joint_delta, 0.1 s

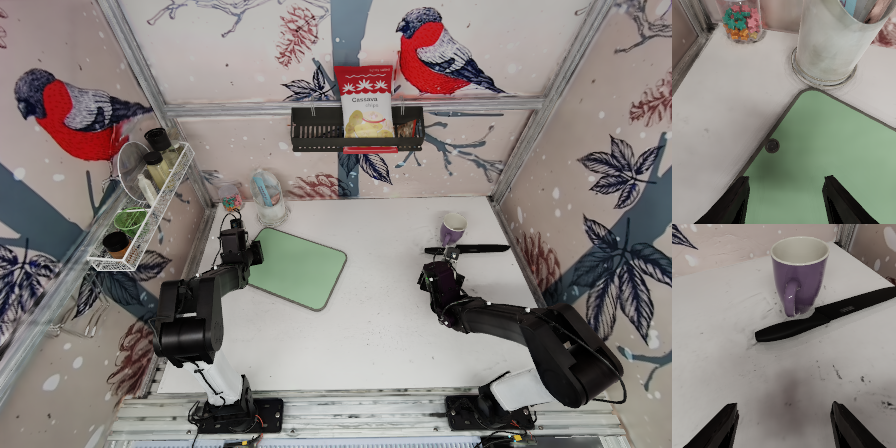R joints 25 84 29 18 36 28, 359 -249 89, 82 -27 -50, -34 -94 -6, 62. L joints 5 99 50 12 -1 -5, 458 351 87, 78 10 -62, 17 -98 5, 50. Camera -119 58 895, 64 1 -77, -1 -100 -2

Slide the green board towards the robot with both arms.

R578541579347552619491 L523571635337537480488
